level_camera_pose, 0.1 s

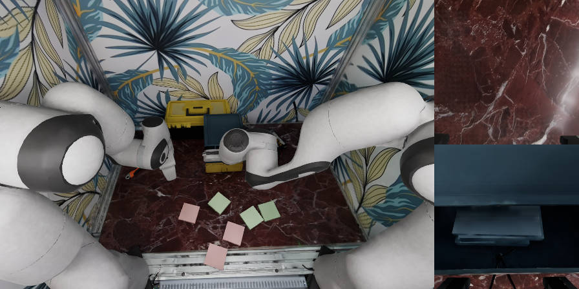R 53 671 467, -2 91 42, 100 -1 6, 50. L -212 746 474, 0 100 0, 39 0 -92, 78. Camera 872, 1 78 63, 100 -1 0
R513668367498591542600499506050 L447687368500600500539500408078

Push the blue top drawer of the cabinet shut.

R512670375498591540600500506050
